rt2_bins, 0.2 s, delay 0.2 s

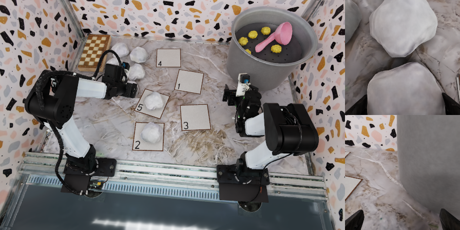R 365 -293 105, 96 2 -27, 4 -100 8, 92. L 389 212 24, 61 -14 -78, -23 -97 0, 82. Camera -169 -36 844, 45 2 -89, 5 -100 0

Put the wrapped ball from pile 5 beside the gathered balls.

0 128 128 128 128 128 128 0 128 128 128 129 127 128 0
